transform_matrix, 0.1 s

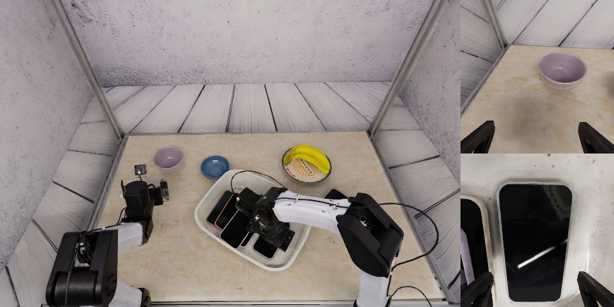R 237 -70 42, 13 -12 -98, -54 -84 3, 86. L 395 345 120, 91 18 -38, 17 -98 -5, 87. Camera -146 37 885, 66 2 -75, 1 -100 -2
right matrix: 0.832 -0.540 0.127 0.237 -0.528 -0.841 -0.117 -0.070 0.170 0.030 -0.985 0.042; gripper: 0.086
left matrix: 0.382 0.171 0.908 0.395 0.017 -0.984 0.179 0.345 0.924 -0.053 -0.379 0.120; gripper: 0.087

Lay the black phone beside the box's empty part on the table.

right matrix: 0.831 -0.541 0.131 0.236 -0.530 -0.841 -0.113 -0.071 0.171 0.024 -0.985 0.028; gripper: 0.087
left matrix: 0.381 0.171 0.908 0.395 0.017 -0.984 0.179 0.345 0.924 -0.053 -0.378 0.120
